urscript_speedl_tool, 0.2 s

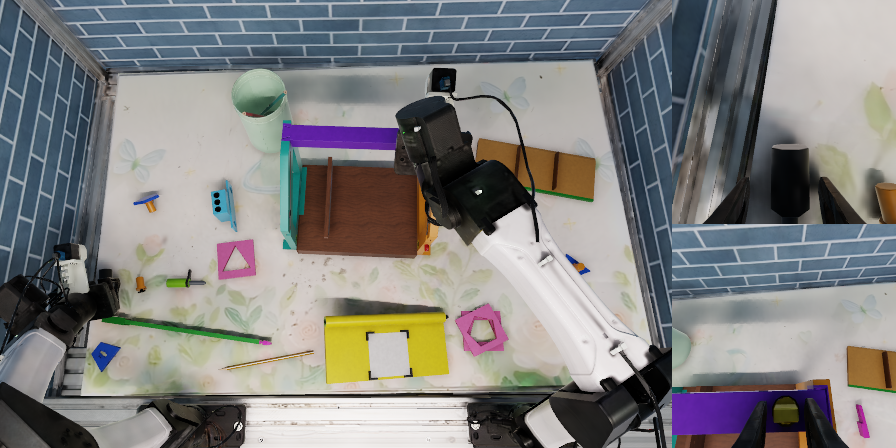R 128 622 314, 3 69 72, 100 1 -5, 27. L -489 851 100, -9 86 50, 99 1 17, 50. Camera 868, -2 97 26, 100 2 0

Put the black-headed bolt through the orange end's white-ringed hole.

speedl(in_tool([0.004, -0.002, -0.001, 0.00, 0.00, 0.00]), a=5) # right
rq_move(180) # right
speedl(in_tool([0.000, 0.000, 0.000, 0.00, 0.00, 0.00]), a=5) # left
rq_move(116) # left
